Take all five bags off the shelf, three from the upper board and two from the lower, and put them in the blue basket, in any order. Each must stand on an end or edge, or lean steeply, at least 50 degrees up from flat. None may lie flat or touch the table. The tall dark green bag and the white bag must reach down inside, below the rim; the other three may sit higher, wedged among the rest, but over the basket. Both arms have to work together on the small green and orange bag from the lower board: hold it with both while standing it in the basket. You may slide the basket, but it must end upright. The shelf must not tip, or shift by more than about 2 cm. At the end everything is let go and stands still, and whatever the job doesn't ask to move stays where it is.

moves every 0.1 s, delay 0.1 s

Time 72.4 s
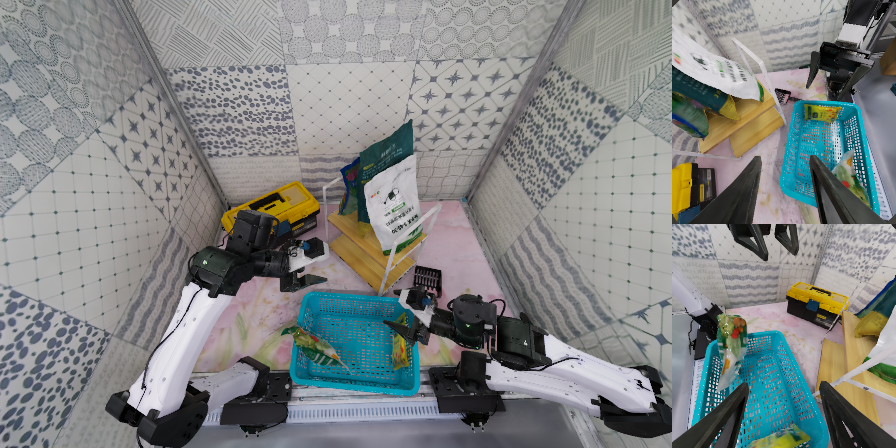C550 R527652313418537544543487590073 L486631329581553525517518403050

R521499504494497496500 L514485539494483491500
R520498502494497496500 L514486541494482491500
R518498500494496497500 L514486542495482491500
R517499500494497497500 L513486541495482492500
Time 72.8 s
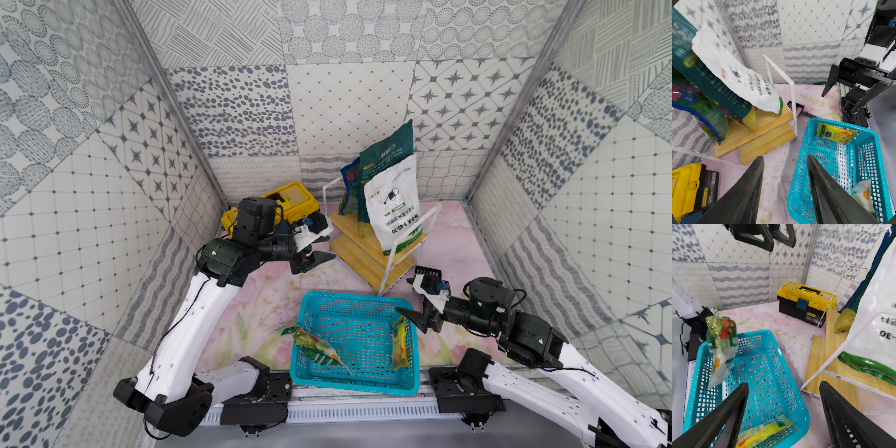C550 R535647319420537547547488588073 L491624340583543535532514406047

R517499500493497497500 L514486542495481491500
R517499500492497498500 L514485544496481490500
R515501500492497498500 L513488541496482491500
R515501499491497499500 L513488542496481490500
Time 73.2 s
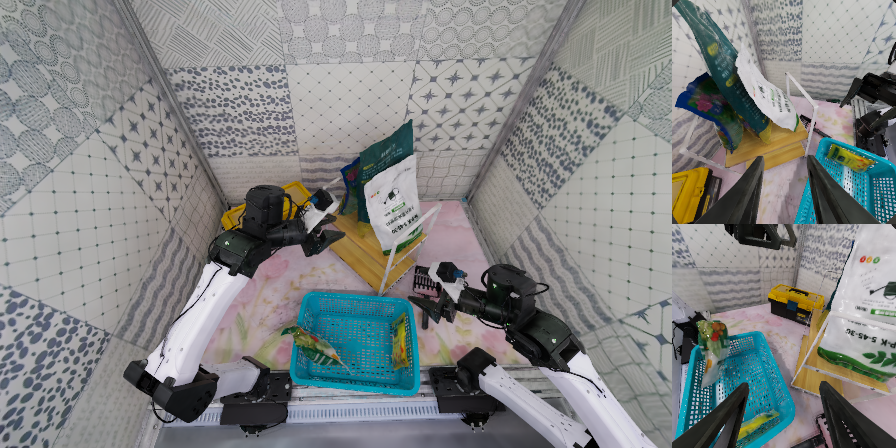C550 R543642324423536552552488585073 L495618351582535546545510411047

R513501498491497500500 L513488540496481490500
R513501498491497501500 L512489538496482490500
R506505494491496501500 L507494529497485493500
R505505494491495501500 L507499522497489496500
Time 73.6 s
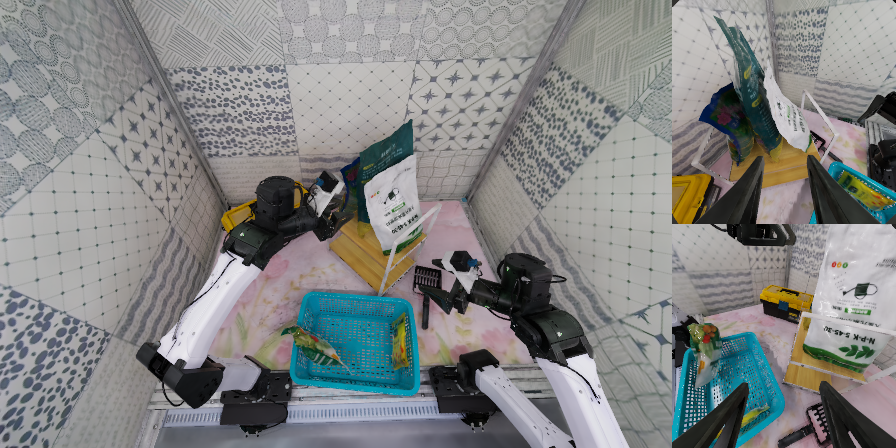C550 R549639327425536555555490583073 L500614360579527555556504417047

R505504495491496502500 L508503517497491499500
R508503498492499502500 L510506516496493500500
R506505497492498503500 L509509515496494501500
R504505495492497503500 L506510514496494501500
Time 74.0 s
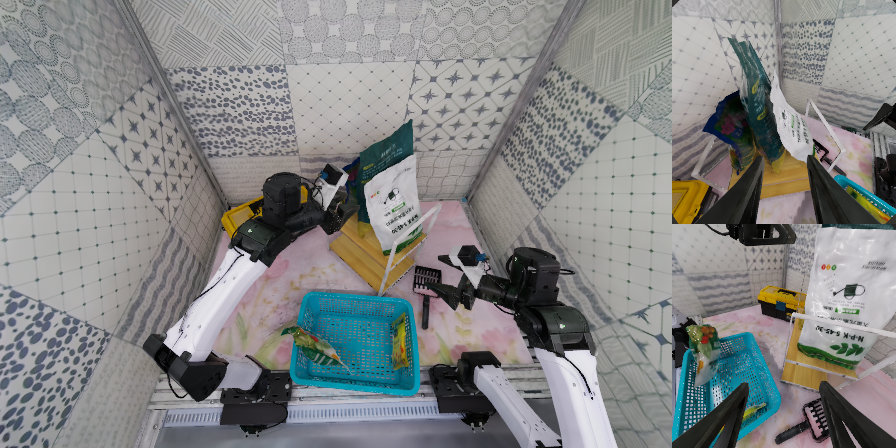C550 R552637328425536555556490583073 L503612363578524557558503419047

R503504495492497503500 L505510512496494501500
R502504495492498503500 L505509511497494501500
R502505495492498503500 L506508511497494501500
R502505496491499503500 L506509511497495502500
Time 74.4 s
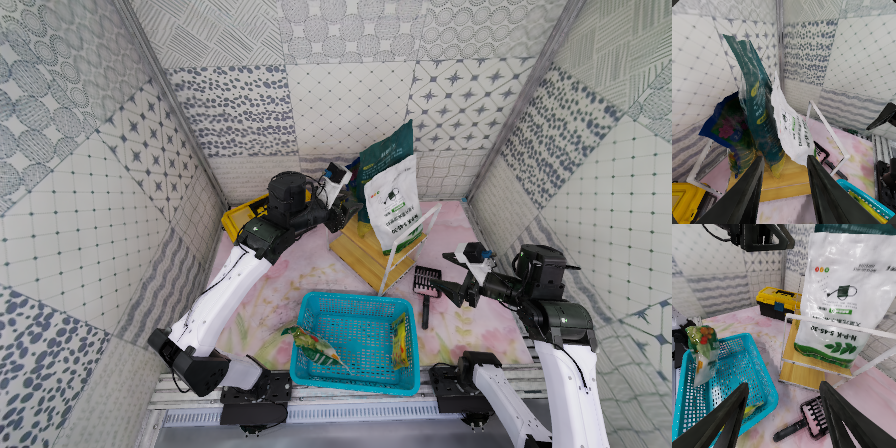C550 R554635329425536556556491582073 L505612364578523558559502419047

R501506496491498503500 L504509511496495502500
R499508495491498503500 L501510509496495502500
R497509494492498503500 L500511508496495502500
R497509493492498503500 L500511507496495502500
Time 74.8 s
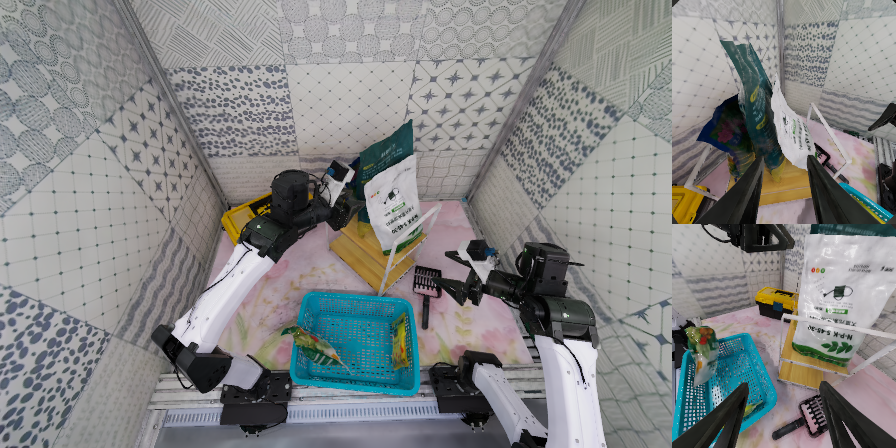C550 R555635329425536555557491582073 L505612365578523558559502420047

R497508494492498503500 L500512507496495502500
R497508494492498503500 L500511506496496502500
R498507495493499503500 L500510505497497502500
R499506497495499502500 L500508502498498502500
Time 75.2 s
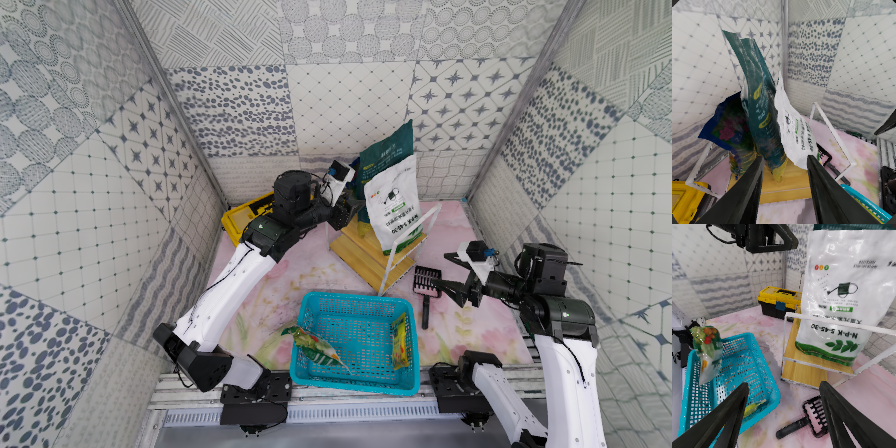C550 R554636328424537553555496583073 L505613366576525561562501422047

R499504498497500501500 L500505500
R500503499 L500503499
R500502500 L499502499
hold
